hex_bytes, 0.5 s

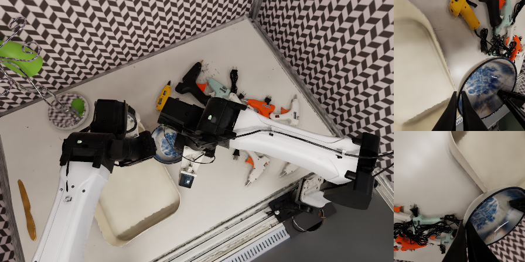R -20 588 144, -23 97 3, -95 -23 22, 5. L -129 596 140, 31 93 20, 90 -36 25, 7. Camera 750, 0 95 31, 100 0 0

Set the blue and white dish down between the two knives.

81580B7F57E18217D99787FE80680680880A819FFF
